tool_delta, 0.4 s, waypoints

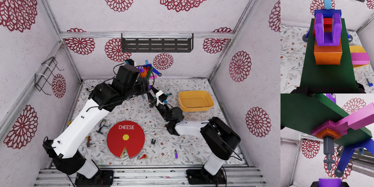R 52 556 490, -57 -47 68, 81 -19 55, 24. L 6 472 450, 40 52 76, 90 -39 -21, 60. Camera 885, 0 77 64, 100 0 0

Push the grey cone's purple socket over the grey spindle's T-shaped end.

R506500500500501501488 L500500500500500500488
